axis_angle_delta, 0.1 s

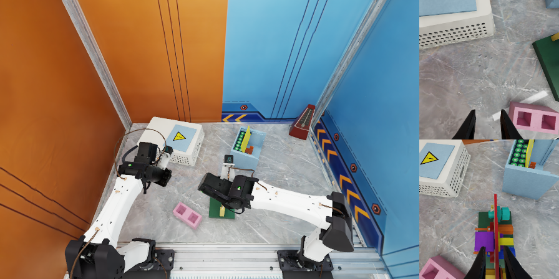R 240 4 210, 71 1 -70, -4 -100 -5, 23. L 279 248 180, 43 -20 -88, -41 -91 1, 31. Camera -127 61 900, 64 0 -77, 0 -100 0

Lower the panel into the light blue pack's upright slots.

right position: -0.1 -0.5 -0.2; rotation: -0.81 0.04 -0.58 1.8; gripper: 2.3
left gripper: 3.2
